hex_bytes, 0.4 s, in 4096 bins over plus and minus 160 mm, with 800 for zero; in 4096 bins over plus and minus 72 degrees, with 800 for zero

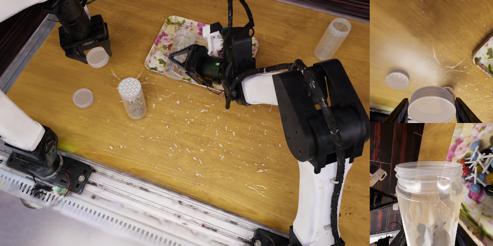R -17 654 482, -82 36 45, 45 89 10, 55. L -220 619 477, 14 99 -1, 95 -13 27, 56. Camera 735, 0 91 42, 100 0 0

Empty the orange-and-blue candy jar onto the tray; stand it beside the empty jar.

8027EA7F580280AA18D9B8747299DF84080A83BD76
